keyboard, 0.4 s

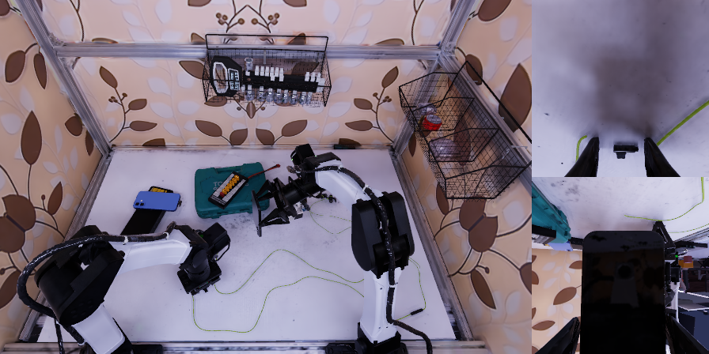R -12 719 477, -84 49 -23, 27 0 -96, 71. L -173 882 333, -1 100 -1, 84 2 55, 37. Camera 895, 0 77 64, 100 -1 0

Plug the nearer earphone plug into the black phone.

R> x21 L> w1 x30
